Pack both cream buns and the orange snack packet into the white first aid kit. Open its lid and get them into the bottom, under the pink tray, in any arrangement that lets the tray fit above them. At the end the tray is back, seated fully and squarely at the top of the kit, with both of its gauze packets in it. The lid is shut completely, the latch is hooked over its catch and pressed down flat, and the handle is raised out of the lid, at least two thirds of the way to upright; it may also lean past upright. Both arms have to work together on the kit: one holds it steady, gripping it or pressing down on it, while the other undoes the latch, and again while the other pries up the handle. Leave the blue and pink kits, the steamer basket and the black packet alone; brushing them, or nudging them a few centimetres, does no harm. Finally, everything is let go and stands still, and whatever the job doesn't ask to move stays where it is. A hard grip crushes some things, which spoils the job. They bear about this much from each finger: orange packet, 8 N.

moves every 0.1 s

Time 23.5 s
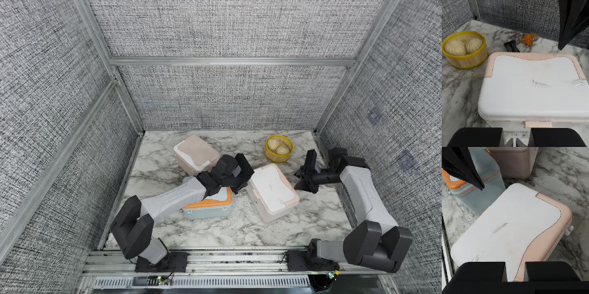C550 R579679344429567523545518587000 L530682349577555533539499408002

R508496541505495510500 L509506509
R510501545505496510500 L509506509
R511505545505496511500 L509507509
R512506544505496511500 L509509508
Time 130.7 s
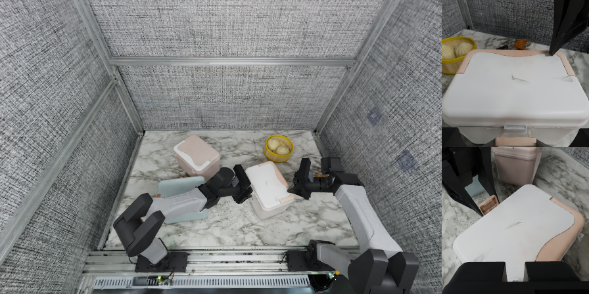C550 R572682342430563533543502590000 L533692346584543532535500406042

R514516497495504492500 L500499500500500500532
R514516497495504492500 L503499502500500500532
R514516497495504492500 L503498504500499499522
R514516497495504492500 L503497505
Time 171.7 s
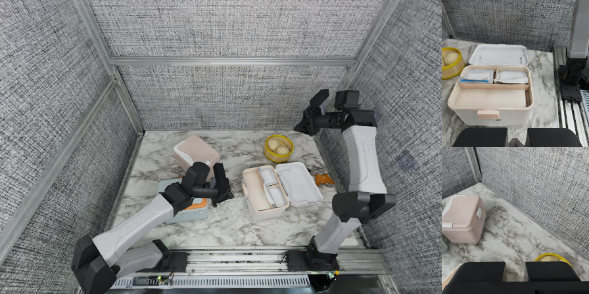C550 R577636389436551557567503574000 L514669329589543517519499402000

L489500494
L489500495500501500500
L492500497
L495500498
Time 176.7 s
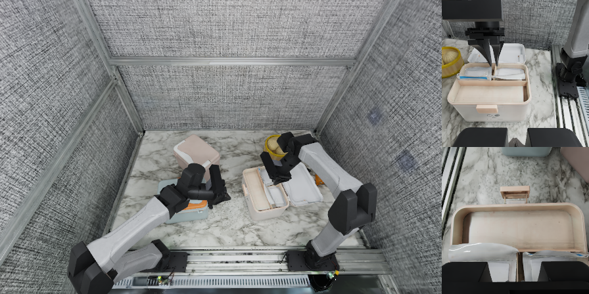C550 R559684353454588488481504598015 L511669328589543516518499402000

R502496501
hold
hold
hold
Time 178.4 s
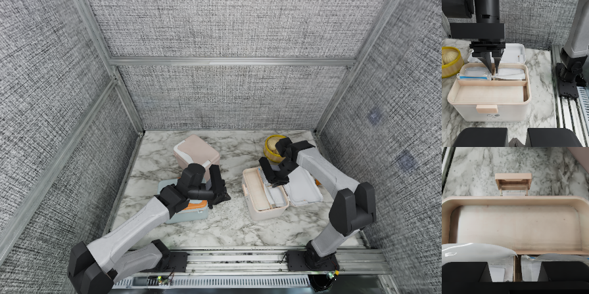C550 R559692353455589489479501598015 L511669328589543516518499402000

R500506500
R500505500
R500505500
R500505500
R500505500
R500504500
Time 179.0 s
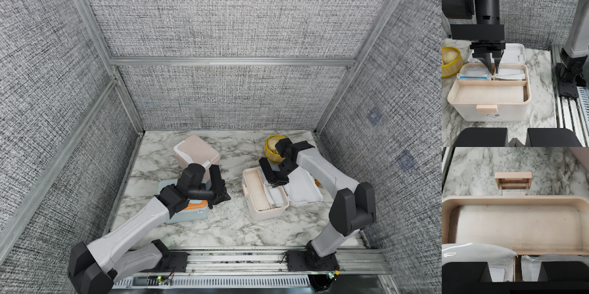C550 R559692353455589489479502598015 L511669328589543516518499402000

R500504500
R500503500
R500503500
R500503500
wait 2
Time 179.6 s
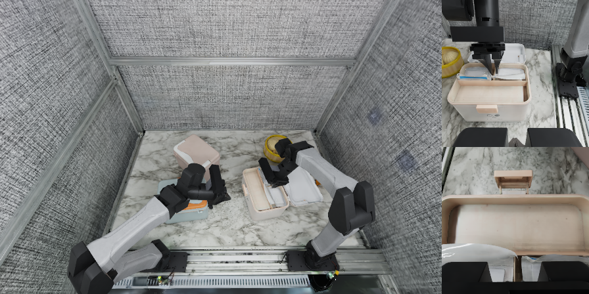C550 R559693353455589488479503598015 L511669328589543516518499402000

hold
hold
R500500500500500500485
R500500500500500501485
hold
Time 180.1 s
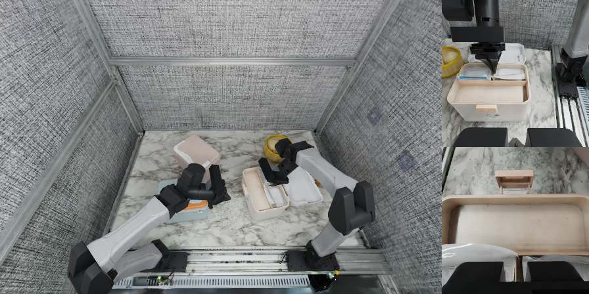C550 R559693353455589488479503598001 L511669328589543516518499402000

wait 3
R499495501
R498490502
R498482502
R497475504
R497468504
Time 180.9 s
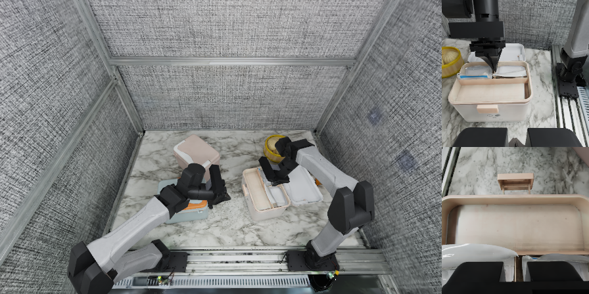C550 R560690352456589486479505598001 L511669328589543516518499402000

R497464505503500501500
R497472506504500502500
R498481507504501502500
R498488505503501501500
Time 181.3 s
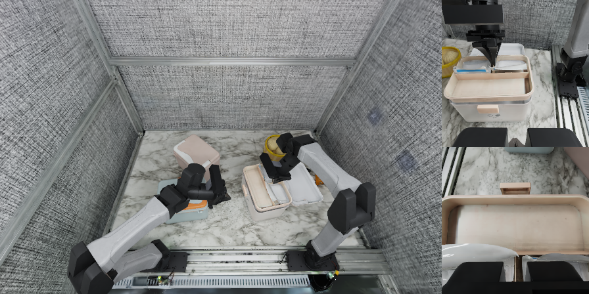C550 R560685353456589486478504598001 L511669328589543516518499402000

R498488504
R498488504503501501500
R498488505503501501500
R498490504
R499493502
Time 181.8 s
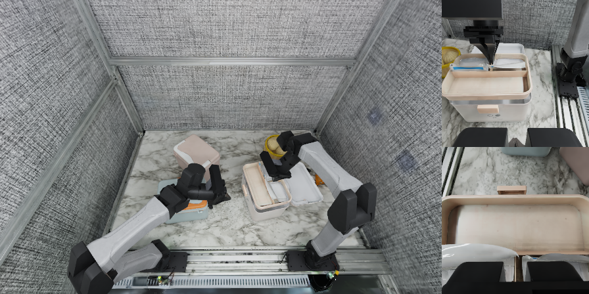C550 R559683354455589489478502598001 L511669328589543516518499402000

R500497499
R500498499
hold
hold
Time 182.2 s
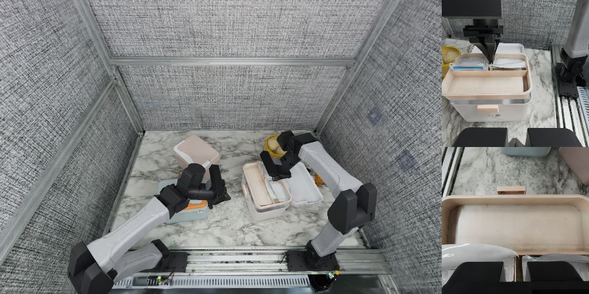C550 R559683354455589489479502598001 L511669328589543516518499402000

hold
hold
hold
R503484516502507502500
R507470533504515504500
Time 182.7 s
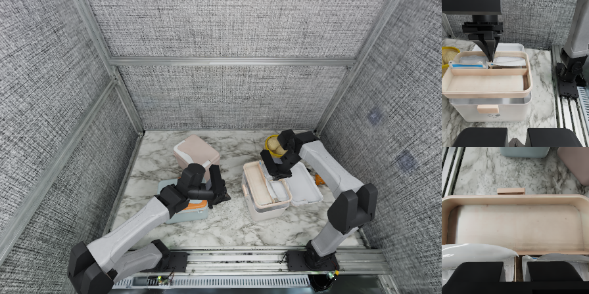C550 R559679356455589491482500598001 L511669328589543516518499402000

R505469544504520504500
R503481544501522504500
R500495529496517503500
R496499529496519504500
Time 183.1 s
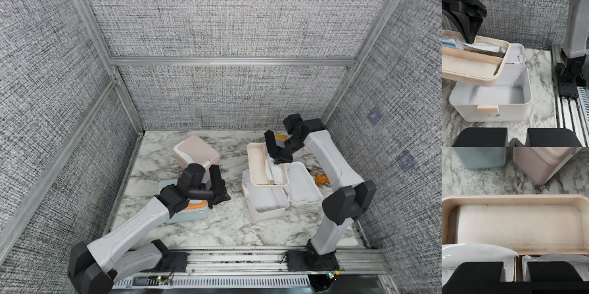C550 R560669369451587506501493600001 L511669328589543516518499402000

R493497535497522505500
R495500528498518504500
R492503529496519504500
R489505533496521505500
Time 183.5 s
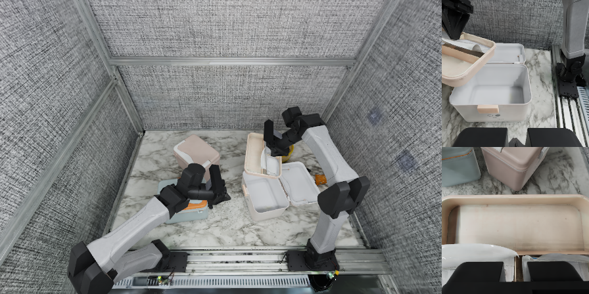C550 R557666379448584517520492598001 L511669328589543516518499402000

R491507529497517503500
R489511527495519503500
R484512530495521504500
R486511526496517503500
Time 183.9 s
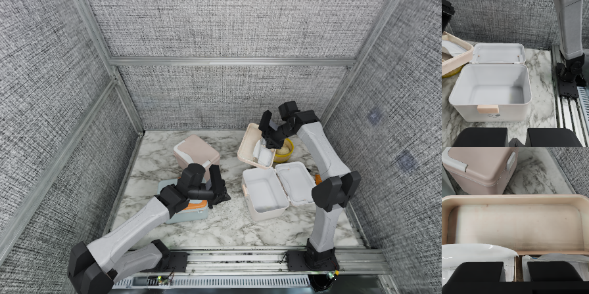C550 R553666389448581527538493592001 L511669328589543516518499402000

R484517523494519503500
R481520528494522503500
R477526532494525503500
R476535530492526502500
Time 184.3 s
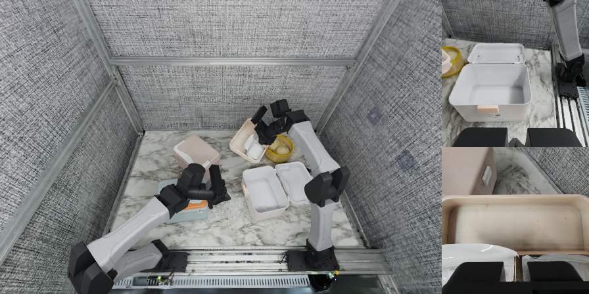C550 R546669397450579536555497583001 L511669328589543516518499402000

R486531519492520500500
R489535516492520498500
R490538516494520497500
R490537517495519497500
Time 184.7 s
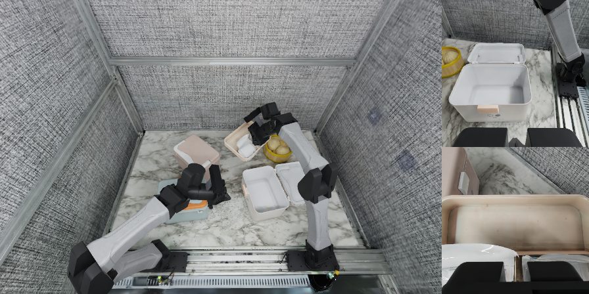C550 R540676402457580541570501572001 L511669328589543516518499402000

R492547509492517495500
R496557505491517494500
R497563503491517493500
R500555498491513493500
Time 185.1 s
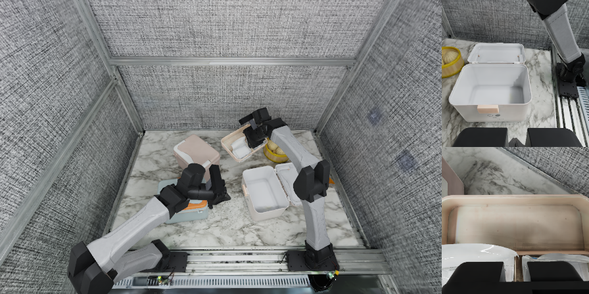C550 R537686404464583543580503561001 L511669328589543516518499402000

R503557495491511493500
R504558493492510493500
R504560491492510492500
R505552490492508493500
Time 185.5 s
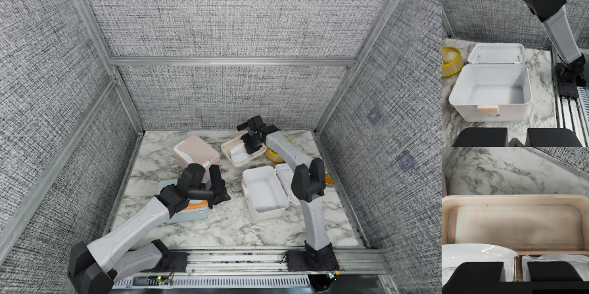C550 R537698403471586542585502553001 L511669328589543516518499402000

R504548492493505494500
R505544495495504495500
R505543495496503496500
R506543493495502495500
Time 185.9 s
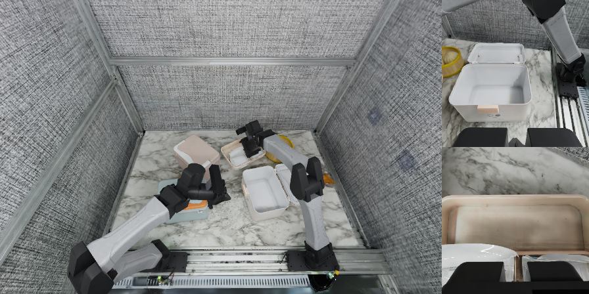C550 R536705403473587542587502550001 L511669328589543516518499402000

R506540492494501495500
R505536493495501496500
R504534494496501496500
R504534493495500496500
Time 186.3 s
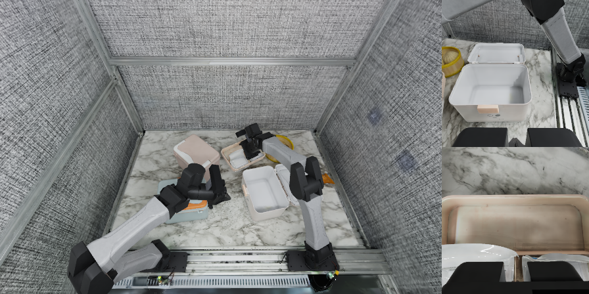C550 R537709403474587542587502550001 L511669328589543516518499402000

R505534492495500496500
R505534492495500496500
R505532492495500496500
R504529493495500496500
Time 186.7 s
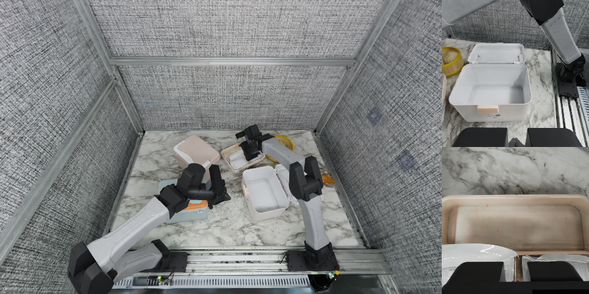C550 R537711403474587542587502550001 L511669328589543516518499402000

R504526493496500496500
R504525493496500496500
R504525493496500496500
R505524493496500496500
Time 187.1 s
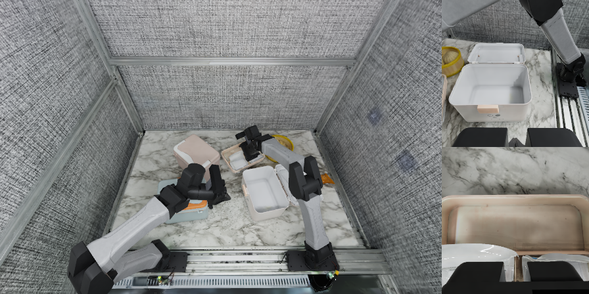C550 R537713403475588541587502549001 L511669328589543516518499402000

R504522493496500497500
R503514495498500498500
R501505499
hold
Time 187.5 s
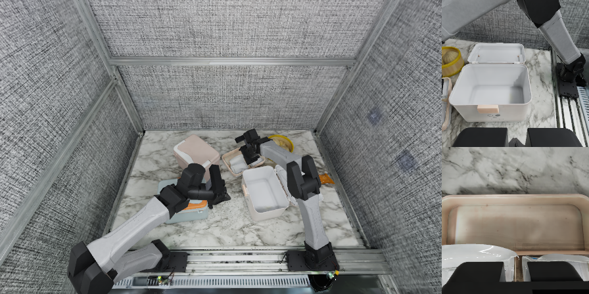C550 R538718401477589538587501549001 L511669328589543516518499402000

R500498500
R500498500
hold
R500498500
R500498500
R500498500
R500498500
R500498500
R500498500
R500498500
hold
R500498500
R500498500
R500498500
R500497500
R500499500500500500515
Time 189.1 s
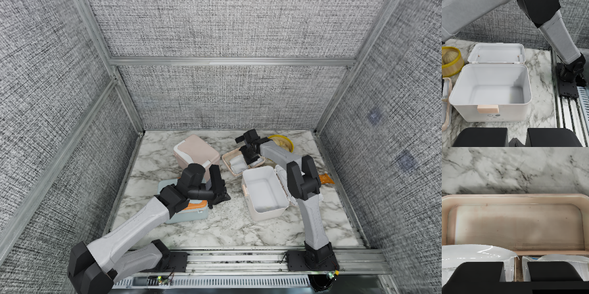C550 R538718401477590538587501549001 L511669328589543516518499402000

R500500501500500500515
R500500501500500500513
hold
R499493502
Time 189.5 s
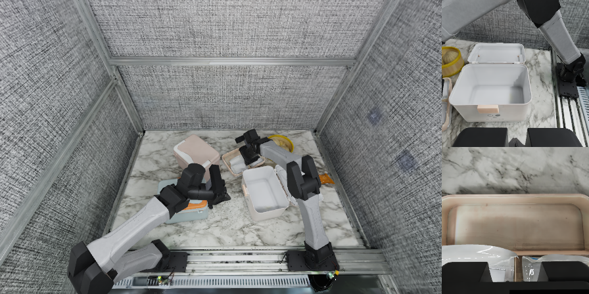C550 R538718401478590538587501549015 L511669328589543516518499402000

R499485504
R500470505501501500500
R500456510504503501500
R513454511505511501500
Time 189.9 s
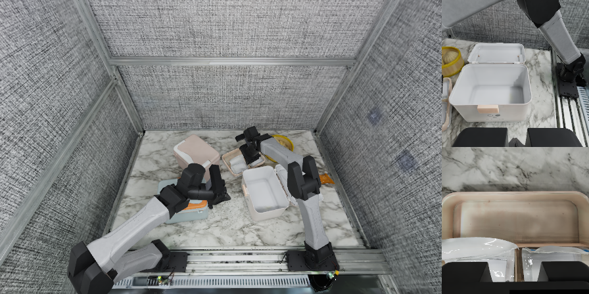C550 R539713399479592535587501549015 L511669328589543516518499402000

R526454511505518501500
R535455512506524501505
R543457516507527501505
R533467515506522501500
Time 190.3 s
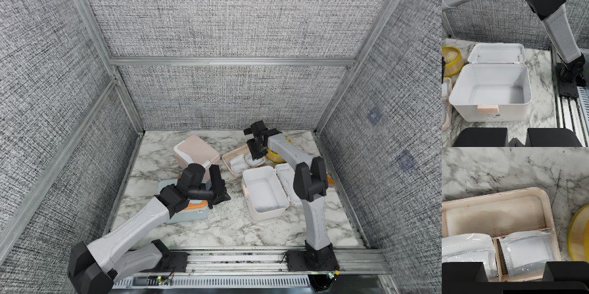C550 R548704400487591539595500531019 L511669328589543516518499402000

R534472512505521500507
R536474511505522500507
R530476510505519500500
R536473511506521500506
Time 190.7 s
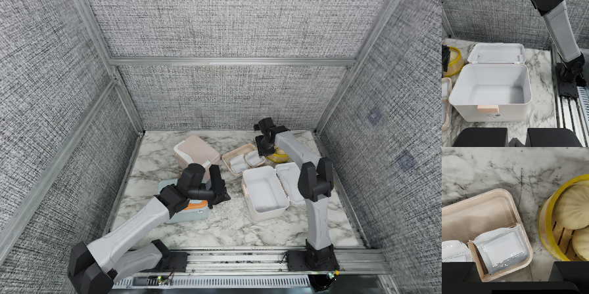C550 R558701402496591542599498514027 L511669328589543516518499402000

R540474510505523500506
R533477509505519500500
R537477510506521500507
R540476509506522499507
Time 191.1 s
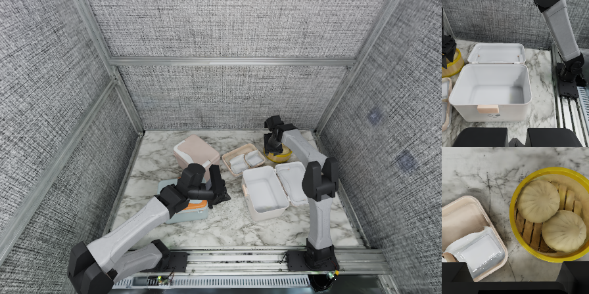C550 R568698402505591542600497496037 L511669328589543516518499402000

R533477507506519500500
R538477507506521499506
R541478506506522499506
R533480505505518500500
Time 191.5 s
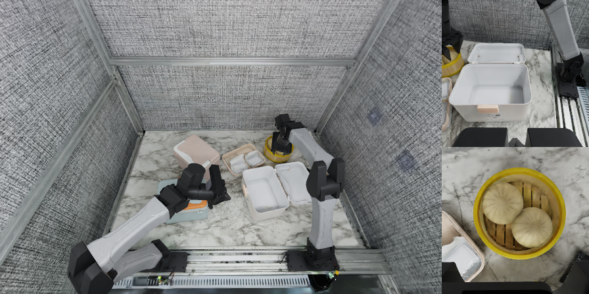C550 R579696402514590540597495477044 L511669328589543516518499402000

R537480504506521499506
R540479502506523499506
R531479503507519499500
R536480500507520499507
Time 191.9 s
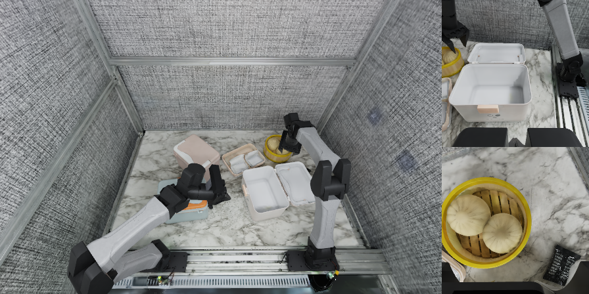C550 R589694402523590538591494460051 L511669328589543516518499402000

R538482496506523498507
R543486491505526498510
R546491487504528498506
R545495484504529498509
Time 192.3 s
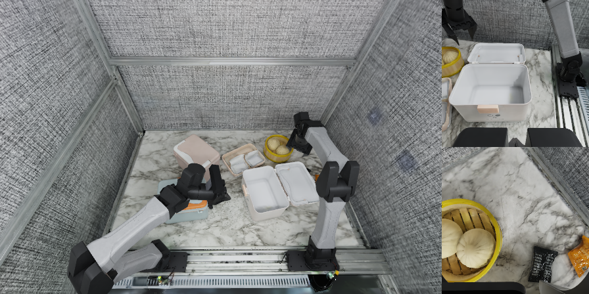C550 R601692399533588535580495440063 L511669328589543516518499402000

R542497482504529498506
R540497481504529497509
R538498481504529497506
R537500481505529497500
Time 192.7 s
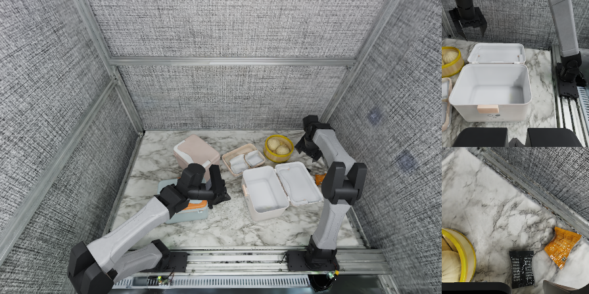C550 R613693393543586526561494421073 L511669328589543516518499402000

R536502480505529497500
R534504479505529497500
R532505480506529497500
R531507480506529497500
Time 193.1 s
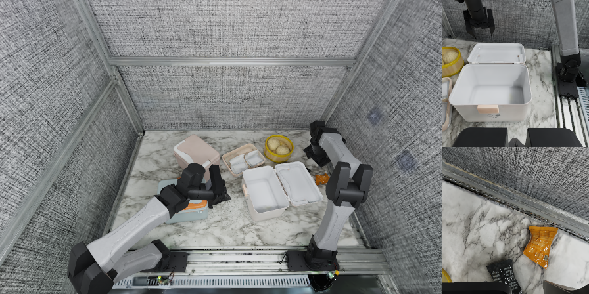C550 R622697386550585515538494408073 L511669328589543516518499402000

R530509481506529497500
R527514484506527497500
R523517487505523497500
R518516490505519497500
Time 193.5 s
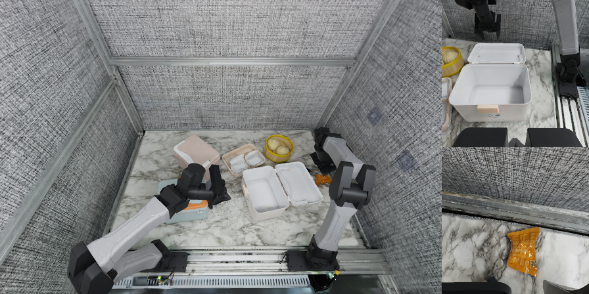C550 R628703381554584505515496401073 L511669328589543516518499402000

R513515495504513497500
R510515498503508498500
R508514499502505498500
R507513498500504499500
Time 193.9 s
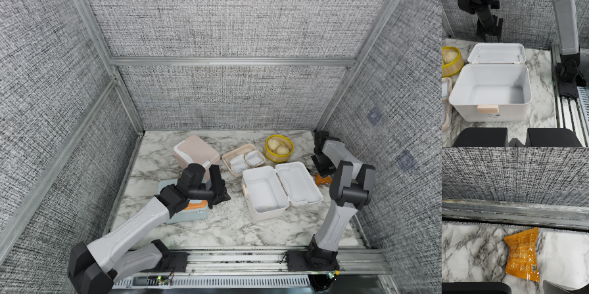C550 R630707380556583504509499400073 L511669328589543516518499402000

R507512497499504499500
R507512498500504499500
R507515497499503499500
R507516496498503499500
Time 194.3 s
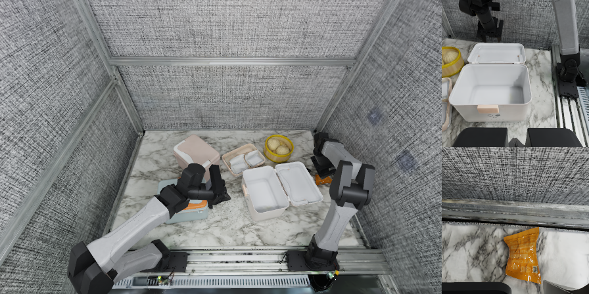C550 R630709380556583505508500400073 L511669328589543516518499402000

R507514497498503500500
R507512497498503500500
R507512496498503500500
R506512497498503500500
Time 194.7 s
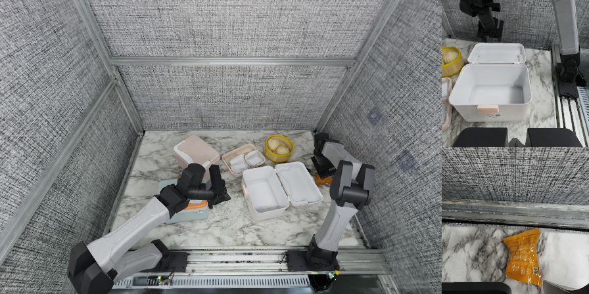C550 R630709380556583505508501400073 L511669328589543516518499402000

R505512496497502500500
R505511497498502500500
R505511497498502500500
R504510497498502500500
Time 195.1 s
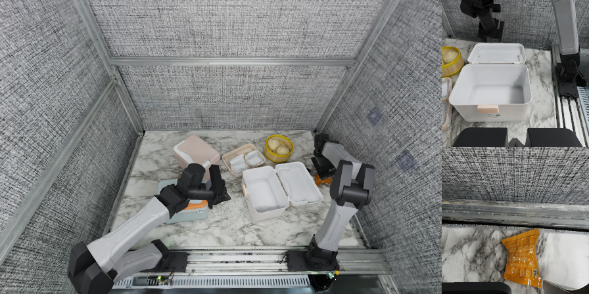C550 R631711380556583504507500400073 L511669328589543516518499402000

R502507498
R501503499
hold
hold
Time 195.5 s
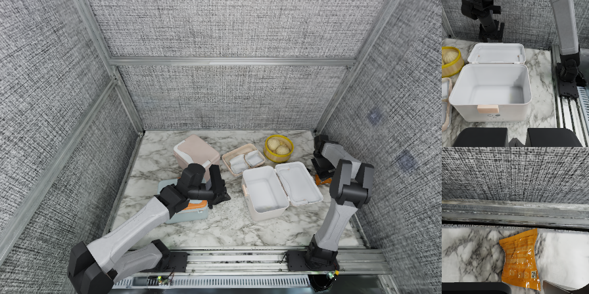C550 R631712380556583502506499400073 L511669328589543516518499402000

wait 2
R503501500
R505503499
R505504498
R505504497
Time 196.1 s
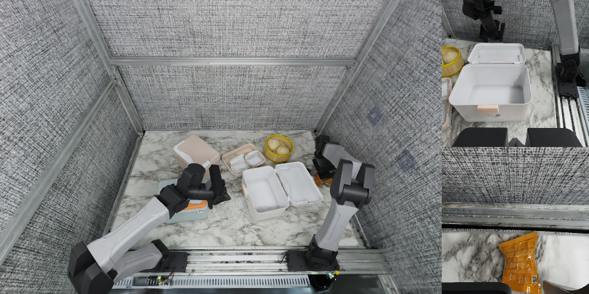C550 R633713380557582502504500400073 L511669328589543516518499402000

R505505498
R505505498
R505506497498499500500
R505507497497499500500
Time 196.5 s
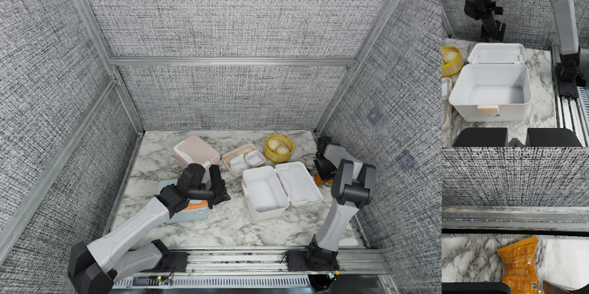C550 R635714379557582502503501400073 L511669328589543516518499402000

R504507498497498501500
R505506498498498500500
R505506499
R504506499498497501500
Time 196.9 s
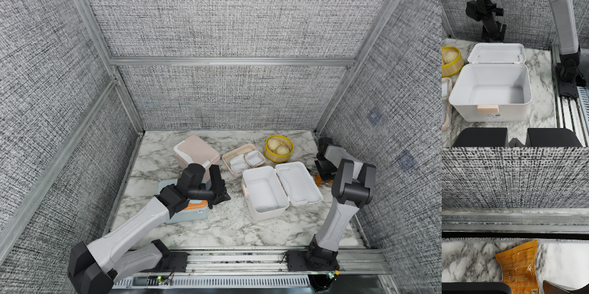C550 R637716379557582502502501400073 L511669328589543516518499402000

R504507499498497501500
R504508499498497501500
R502507498498498501500
R502508498497498501500
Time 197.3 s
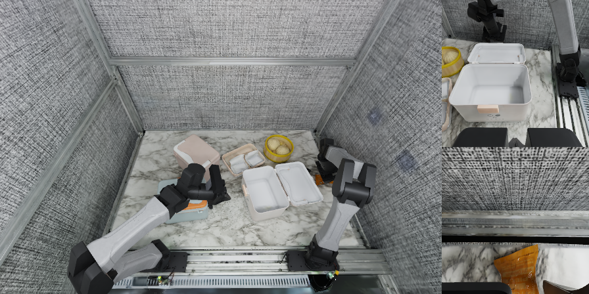C550 R639718379557582502502500400073 L511669328589543516518499402000

R503508499498497501500
R503507500498497501500
R501505498498497501500
R499503499498497501500
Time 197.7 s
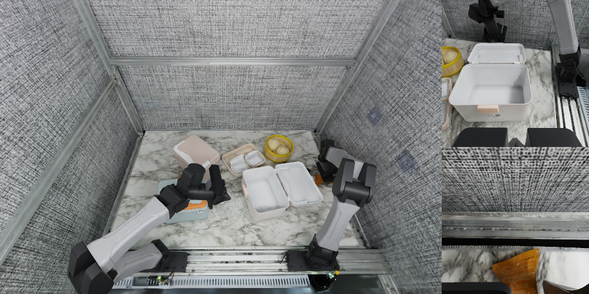C550 R640719379558582501503500400073 L511669328589543516518499402000

R498502500498498501500
R498502500498498501500
R498501500
hold
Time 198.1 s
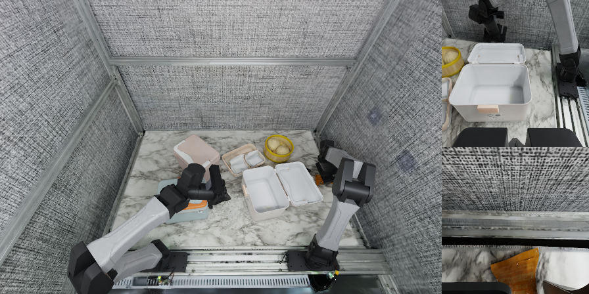C550 R640720378557582501503499400073 L511669328589543516518499402000

R499498501
R499498502
R499498503
R499498503
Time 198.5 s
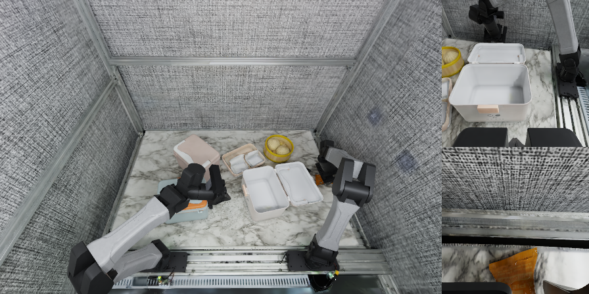C550 R640720378557582500504497400073 L511669328589543516518499402000

R500498503
R500498504
R500498504
R500499503
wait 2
R499503500
R500506500
